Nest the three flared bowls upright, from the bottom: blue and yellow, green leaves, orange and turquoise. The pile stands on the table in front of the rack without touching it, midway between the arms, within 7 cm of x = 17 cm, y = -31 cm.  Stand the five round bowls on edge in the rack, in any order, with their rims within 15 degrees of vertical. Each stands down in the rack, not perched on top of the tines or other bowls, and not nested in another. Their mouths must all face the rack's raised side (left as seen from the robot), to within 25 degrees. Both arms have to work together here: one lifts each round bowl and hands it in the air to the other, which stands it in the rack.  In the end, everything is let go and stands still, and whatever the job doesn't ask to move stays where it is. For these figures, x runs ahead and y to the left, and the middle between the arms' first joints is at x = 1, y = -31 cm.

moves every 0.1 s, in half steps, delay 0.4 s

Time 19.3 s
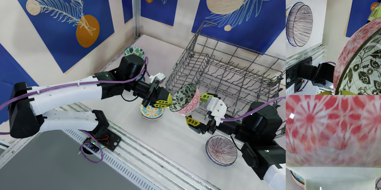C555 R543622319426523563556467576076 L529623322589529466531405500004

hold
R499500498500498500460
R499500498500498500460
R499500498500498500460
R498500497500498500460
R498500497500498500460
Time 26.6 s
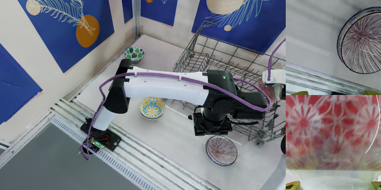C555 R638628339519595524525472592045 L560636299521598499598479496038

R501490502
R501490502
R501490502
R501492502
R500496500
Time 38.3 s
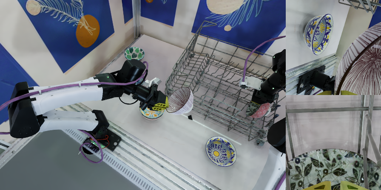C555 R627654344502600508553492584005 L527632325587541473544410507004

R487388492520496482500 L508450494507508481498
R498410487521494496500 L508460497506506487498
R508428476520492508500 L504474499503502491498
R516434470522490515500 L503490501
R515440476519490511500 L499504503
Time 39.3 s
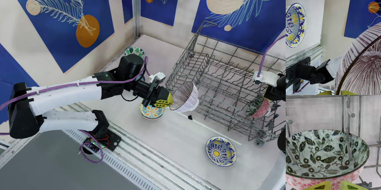C555 R632641342501598521554482582005 L529622322590528466529404500004

R504442481520488508500 L499508503
R496442486518488505500 L499508503
R486444490514488503500 L499508503
R481446493512490500500 L499508503
R483448492511492498500 L500508500
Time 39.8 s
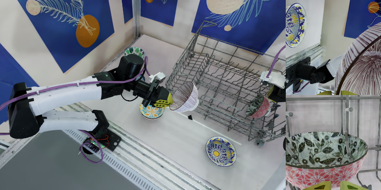C555 R634640341491596526553482583005 L529622322590528466529404500004

R485452491508492497500 L500508500
R483452489508492497500 L498508501
R486454490508494497500 L498508501
R487464492508496497500 L500506500
R492476496 L499506498
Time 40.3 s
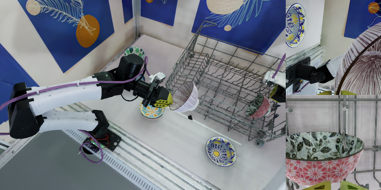C555 R635639341488595529552481583005 L529622322590528466530404500004

R497492499 L500506500
R500510500 L499506498
R503518501 L499506498
R501518502 L499506498
R503510505 L499504498
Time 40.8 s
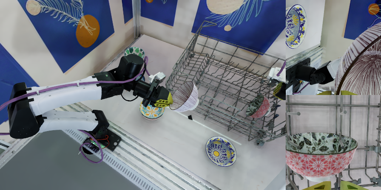C555 R633632339489593534550476583005 L529622323590528467530405500004

R503508505 L499504498
R505506504 L500504500
R502506503
R502506503
R502506503
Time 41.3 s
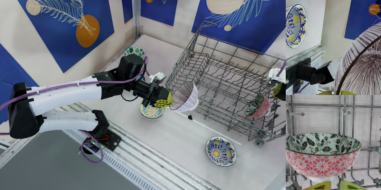C555 R633632339488594533550477584005 L529622323590528467530405501004

R504504502
R504504502
R502504503
R501504502
R501504502
R503504501
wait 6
R475492488503498508540
R451482473510496515540
R431468461516494521540
R420428459529492519531
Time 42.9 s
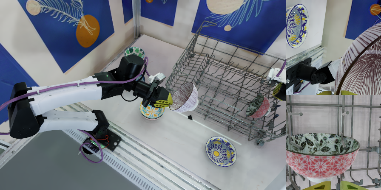C555 R633633339488594533550477584005 L529623323590529467531405501004

R418402466539492515521
R419406467538492518506
R418420466535492520500
R415432465531490522500
R416438464530490523500
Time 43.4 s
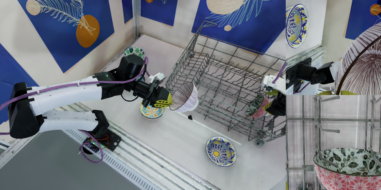C555 R624636332477592532550483585072 L529623323590529467531405501004

R414432463533490524500
R413430462533490524500
R411430460533490524500
R413430459531492525500
R408432458532492527500
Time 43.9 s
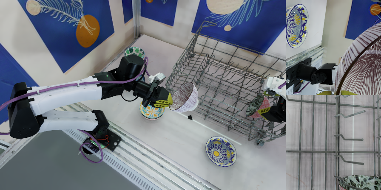C555 R610627325464583543550478584074 L529623323590529467531405501004

R408436458529490526500
R405434457530490528500
R405434457529490529500
R406438456529490529500
R406436456529490529500
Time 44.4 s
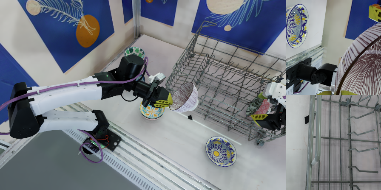C555 R596619317452570553550473582074 L529623323590529467531405501004

R408436455529490529500
R415438458526490528500
R434448469520492523500
R445452474518492520500
R451460477517492518500
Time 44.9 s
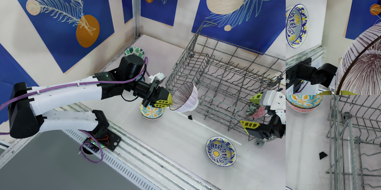C555 R580612309440555559551469580074 L529623323590529467531405501004

R452462474515494516500
R456462474517494515500
R461462478516494513500
R468466480514494510500
R469470482511494509500
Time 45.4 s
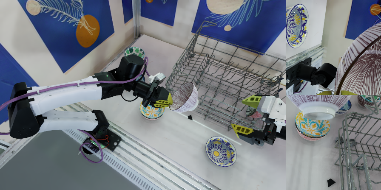C555 R570607304433543561551468579074 L529623323590529467531405501004

R471472481511494509500
R470472479513494508500
R472472480513494508500
R477474484512496507500
R483476485511496505500
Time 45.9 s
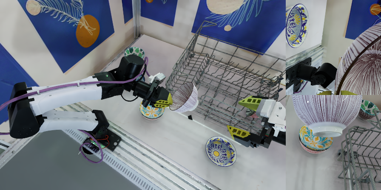C555 R565605302430537562552467579074 L529623323590529467531405501004

R487478487509496503500
R487480487508496502500
R487480487508496502500
R487482487508496502500
R488484489508496502500
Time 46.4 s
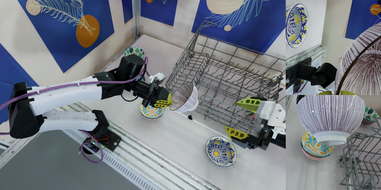C555 R563603301429534562553467578074 L529623323590529467531405501004

R492490491506496501500
R496496498
hold
hold
hold
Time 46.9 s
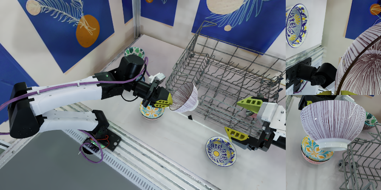C555 R562601299428531562552465578074 L529623323590529467531405501004

R486520519
R470538539501498502500
R469544544
R476540559504506499500
R479534569509510499500
R483532569506510498500
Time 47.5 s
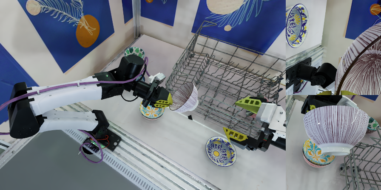C555 R559602300425530560550466580074 L529623323590529467531405501004

R483532569506512498500
R488526565508514497500
R488520558509512499500
R498512547509512499500
R501508545508514497500
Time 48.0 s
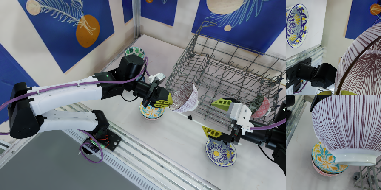C555 R550613306421529554546469583074 L529623323590529467531405501004

R499506539508512497500
R495510537505510497500
R499514534503510498500
R505510530502512496500
R504508528502512496500
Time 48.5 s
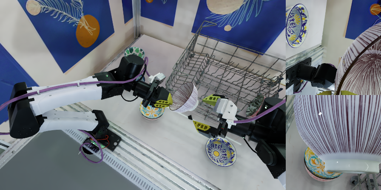C555 R546618313422528556547468582074 L529623323590529467531405501004

R502506528503510498500
R498508530503510498500
R500510529502510496500
R505508526502510496500
R508504523502512496500
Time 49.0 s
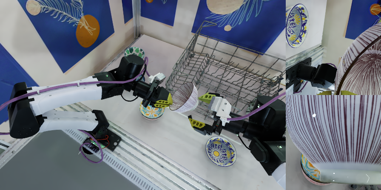C555 R544619315422527556547467582074 L529623323590529467531405501004

R509504521502510496500
R510504519502510496500
R509502518502510496500
R509502518502510496500
R508502516502508499500
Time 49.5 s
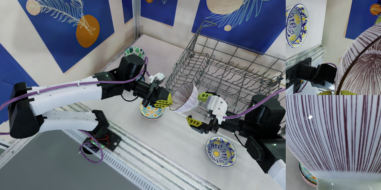C555 R542620317422527556547467582074 L529623323590529467531405501004

R507500510
R504500507
hold
hold
hold
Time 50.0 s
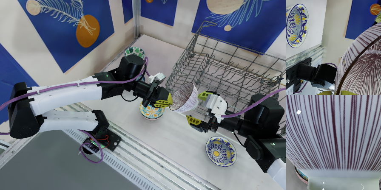C555 R543621319424528559549466580074 L529623323590529467531405501004

hold
hold
hold
hold
hold
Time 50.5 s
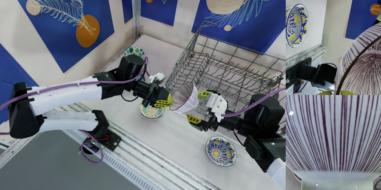C555 R543620319425528560550465579074 L529623323590529467531405501004

hold
R499500498500500500460
R499500498500500500460
R499498498500500500460
R501500497500498500460
R501500497500498500460
R499500498500498500460
R495500496 L500500500500500500522
R498500497 L500500500500500500522
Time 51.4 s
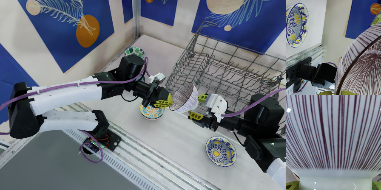C555 R543620319425528560550465579047 L529623322590529466531405501004

L500500500501500502516
R500492500 L497508499
R497490499 L497508499
R497490499 L497508499
R497490499 L471500510
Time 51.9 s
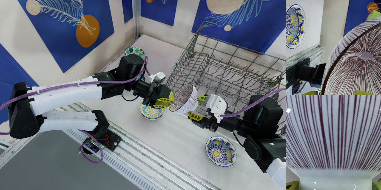C555 R543622319425529560550466580047 L529622322590527467529404500024

R497490499 L444492520496498505500
R498490501 L420480524
R499490503 L458492491501500516514
R501490502 L505518453504504531514
R528482510499502491490 L534540439502502539508
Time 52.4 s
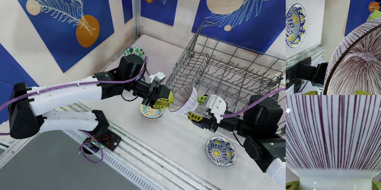C555 R543622319424529559550467580047 L528622324590528467530404500024

R555474519496504483490 L538546463503488541500
R579464525492506477490 L541550492504474543500
R562478514492504481490 L527538508503474534500
R555494504484500479490 L526530507505474530500
R558506500478498478490 L528532503505474533500
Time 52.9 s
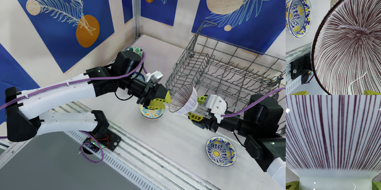C555 R545621319425530559549467580047 L525620318586536465536407493038

R574496507477500477490 L536530489506478532500
R560498501482502480490 L526526495503480527500
R556500494481500482490 L524530501504478528500
R558504493477500479490 L526530500506476532500
R574498504476502475490 L534530490508478533500
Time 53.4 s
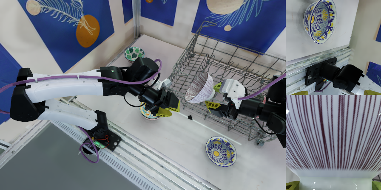C555 R559613326433542561548462579047 L533626314580553471553416492038

R564506499480504480490 L521528496506480527500
R564516491477504479490 L519532500507478529500
R566524490474504479490 L521532496508478531500
R582518501474506474490 L530534487510480534500
R564520496477504479490 L517532493509482528500
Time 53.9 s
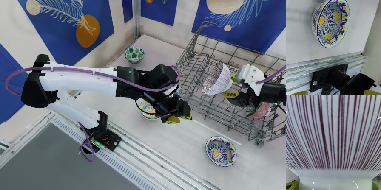C555 R573608331441553560545460580047 L540630309572565477565425491038

R563532487474504479490 L513534498510480529500
R564542481471504478490 L514534496509480532500
R580544488472506475490 L526536488511480536500
R565540486475506480490 L513536494511482531500
R567544485475506480490 L507538496512482533500
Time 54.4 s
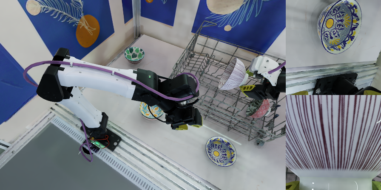C555 R587607335451565558542459581047 L547634304564575483575435491038

R568542484474504479490 L505538497511480536500
R582540489474506474490 L517540489513480537500
R565538486475506480490 L505540497512484533500
R567544482473506482490 L486536507511486528500
R569544481472506480490 L472528516510486522500
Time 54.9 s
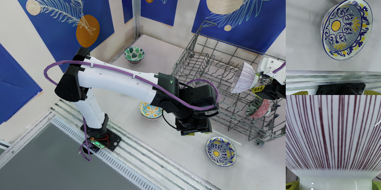C555 R601612337463576554538460583047 L555637300554584488583445492038

R584544485472508475490 L475518517508488516500
R566542480473508482490 L478518514509490513500
R558548483470506477490 L480518513509490513500
R549550484468506473490 L480518513508492512500
R543544489469506475490 L483516511507492510500
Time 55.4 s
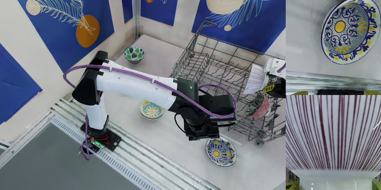C555 R615615339477584549535460585047 L559639297545589492589454494038

R528548491467506472490 L488514508506496508500
R506548494467504472490 L493510504503498505500
R491546494467502472490 L497506502
R492538491472502480490
R502534489476504482490
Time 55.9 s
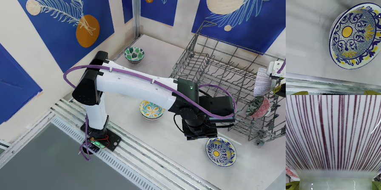C555 R628620341494590543532461586047 L557641298542591496590458496038

R510532486476508482490
R508532490478508481490
R501532494478506481490
R498532494478506481490
R503530493478508481490
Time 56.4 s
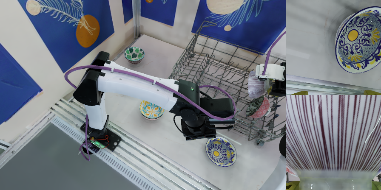C555 R626625344505594534525466591047 L556642299540592497591460496038

R506524491481508486490
R507518486485508488490
R506516477486508493490
R505516475484508494490
R503516476485508495490
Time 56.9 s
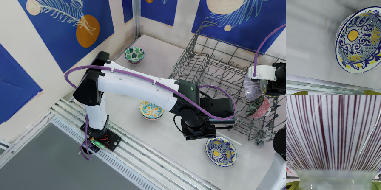C555 R626628346514595529522469593047 L556642299540592497591460496038

R502514477485506495490
R501514480488506496490
R499512484490504499490
R498512489493502500490
R497510492
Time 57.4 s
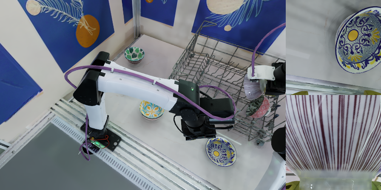C555 R627628346517595527522470593047 L556642299540592497591460496038

R499508496
R499504498
hold
hold
hold
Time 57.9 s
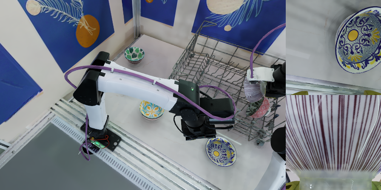C555 R627630344519596522524474593047 L556642299540592497591460496038

R501510502498502501490 L513526491
R501518502497504502490 L526552485502500499500
R501522502497504502490 L529564483
R504528502496506505490 L538584477
R506530506498508504490 L542594477504498502500
R507520510501508502490 L538580482
R507524510501508502490 L537574487504496499500
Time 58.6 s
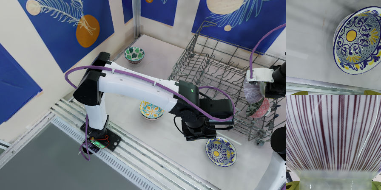C555 R627631343518596520525476594047 L557644298541591497591458496038

R508524512501510502490 L537570490506496498500
R509530511499510503490 L536570493506496498500
R510530512498512504490 L530570495506498501500
R509534511498512504490 L523564499
R508534509498512504490 L522558500
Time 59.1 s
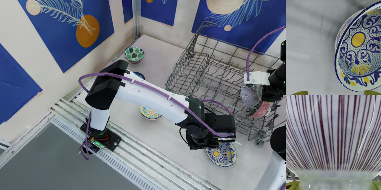C555 R626636342516598515529481594047 L563657294541591497591459495038

R509526506498512504490 L514548500
R511526505498512504490 L507540503
R511522505498510504490 L502532503504496502500
R511518505499508503490 L501528504504496502500
R509512503499508503490 L501528504505496504500
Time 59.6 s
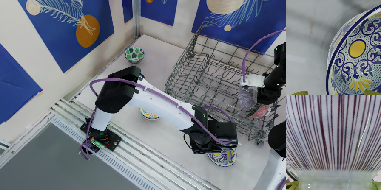C555 R626643342515598510535486593047 L568665293542591497591458495038

R511510502502508503490 L499528506505496504500
R511514502502508506490 L498524504505498504500
R509514503503508508490 L498518501
R507520503502508511490 L500508500
R507520503502508511490
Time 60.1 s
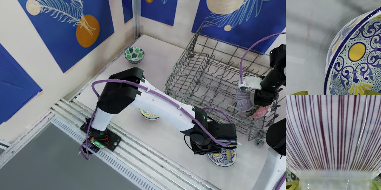C555 R627648343514599505539489592047 L569666293542591498590458495038

R507516503502506511490
R507512503503506508490
R506510501503504508490
R506508501503504508490
R506506501502502506490
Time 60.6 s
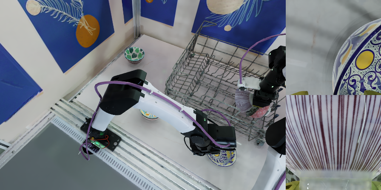C555 R627649343513599505541491591047 L569669294541591500591459495038

R504506499
R503504501
hold
hold
hold
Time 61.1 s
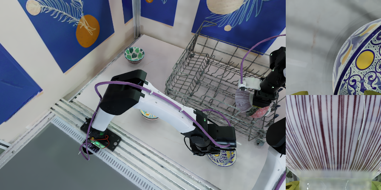C555 R627651343510599505543491590047 L569669294541591500591459495038

R498498501501500502514 L499498498500500500462
R500498500500500500510 L499498498500500500462
R500498500500500500508 L500500500500500500484
hold
hold
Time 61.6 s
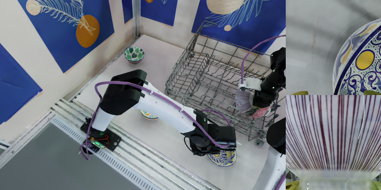C555 R627651343509599505543491590047 L569669294541591500591459495027

hold
hold
R501476502505500497500
R497454499509500496500
R493438497514500500500
